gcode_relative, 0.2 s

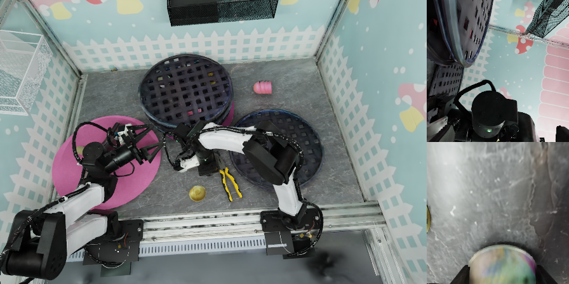R 209 -30 20, -4 -5 -100, 99 15 -5, 58. L 261 133 192, 54 -84 -1, 18 11 98, 91. Camera -139 -50 899, 46 -1 -89, -6 -100 -2

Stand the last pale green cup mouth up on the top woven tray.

T1 G91 G1 X9.5 Y32.3 Z36.4 A12.9 B-2.6 C-0.7 S45.0
T2 G91 G1 X0.3 Y0.7 Z0.3 A0.0 B0.1 C0.1 S91.5
